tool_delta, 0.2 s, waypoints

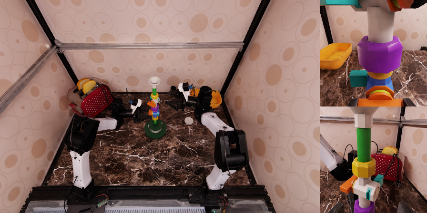R 50 563 529, -98 -3 18, 18 -3 98, 58. L -60 691 528, 100 1 3, 3 -1 -100, 46. Camera 878, 1 77 64, 100 -1 0

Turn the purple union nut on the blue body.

R476497478505497501501 L500500500500500500489
